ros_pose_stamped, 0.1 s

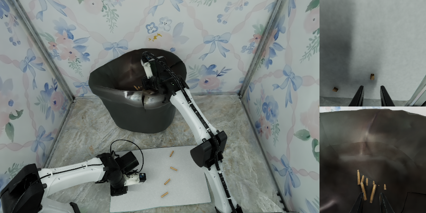R 525 10 335, 74 44 -51, 52 -86 1, 24. L 139 134 35, 0 0 -100, -98 -19 0, 25. Camera -115 -73 876, 66 3 -75, 0 -100 -4
right_pose: {position: {x: 0.5252, y: 0.0096, z: 0.3351}, orientation: {x: -0.836, y: -0.235, z: -0.478, w: 0.130}}
right_gripper: {position: 0.0240}
left_pose: {position: {x: 0.1394, y: 0.1336, z: 0.0351}, orientation: {x: -0.771, y: 0.637, z: 0.001, w: 0.001}}
left_gripper: {position: 0.0247}

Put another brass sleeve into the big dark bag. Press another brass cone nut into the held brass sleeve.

right_pose: {position: {x: 0.5159, y: 0.0040, z: 0.3569}, orientation: {x: -0.825, y: -0.231, z: -0.497, w: 0.136}}
right_gripper: {position: 0.0249}
left_gripper: {position: 0.0248}
